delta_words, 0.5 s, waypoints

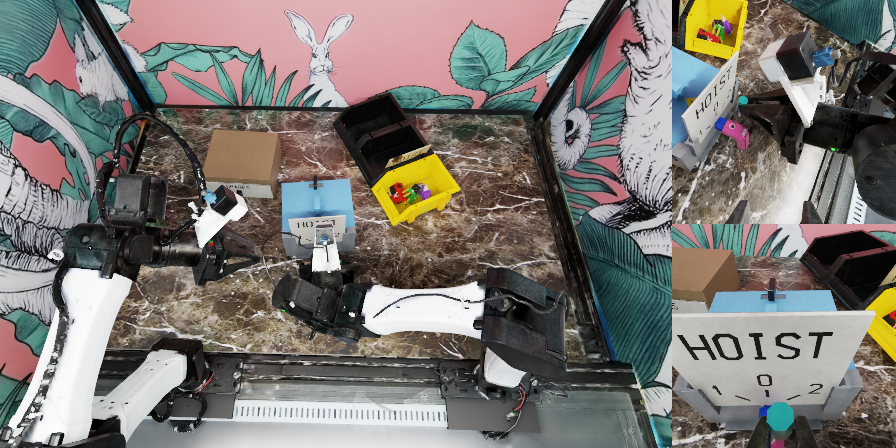R -23 730 333, -6 40 92, 100 1 6, 12. L -149 607 267, 81 55 18, 39 -30 -87, 29. Camera 875, 0 88 47, 100 0 0

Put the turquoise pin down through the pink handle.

R left 10 down 14 away 3 tipnear 1 ccw 1 tipright 1 close 12 L right 0 tipaway 0 open 1
